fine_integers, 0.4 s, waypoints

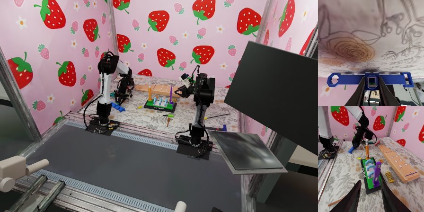R 275 -125 182, 24 91 -34, 97 -25 0, 44. L 214 312 26, -48 17 -86, -35 -94 1, 28. Camera -871 -350 872, 78 25 -58, 30 -95 0
27505,-12470,18206,-16760,-12894,-11768,4436,21361,31226,2620,-28989,5330,7986,2773

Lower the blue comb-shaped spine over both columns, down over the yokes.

27510,-12470,18216,-16757,-12897,-11774,4502,20788,31369,4555,-28798,5285,8349,0
